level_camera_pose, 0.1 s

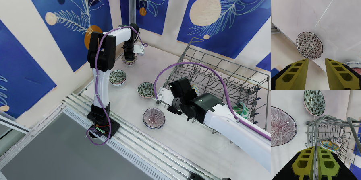R 188 539 316, 2 81 59, 42 -54 73, 5. L -42 589 703, -3 94 33, 11 33 -94, 38. Camera 708, 0 82 58, 100 0 0
R547635329502581559542446573005 L490647426497594533511533406038

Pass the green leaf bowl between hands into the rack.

R554634333511579560543441569000
